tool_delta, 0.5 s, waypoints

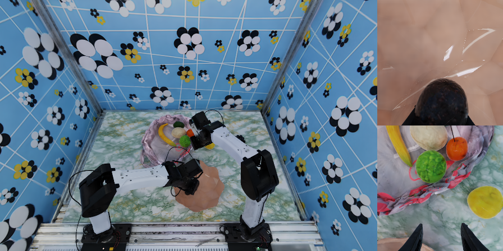R 47 758 503, -19 92 35, 89 1 46, 48. L 15 826 300, 32 94 14, 85 -22 -48, 44. Camera 888, 0 77 64, 100 0 0

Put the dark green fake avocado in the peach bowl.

R564441522506521490499 L504501520497504501456
